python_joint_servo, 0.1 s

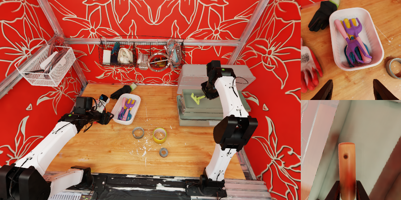R joints -2 112 119 -75 12 65, 442 -355 225, 36 -22 -91, -89 -37 -26, 23. L joints -4 67 50 -30 14 14, 323 235 163, 63 -29 -72, -42 -91 1, 60. Camera -98 -34 794, 65 3 -76, 4 -100 -1
right.servo_j([-0.029, 1.949, 2.075, -1.312, 0.214, 1.138])
right.gripper.move(0.023)
left.servo_j([-0.072, 1.170, 0.866, -0.529, 0.244, 0.250])
left.gripper.move(0.060)

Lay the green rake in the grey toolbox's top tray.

right.servo_j([-0.041, 1.944, 1.965, -1.203, 0.270, 1.167])
right.gripper.move(0.000)
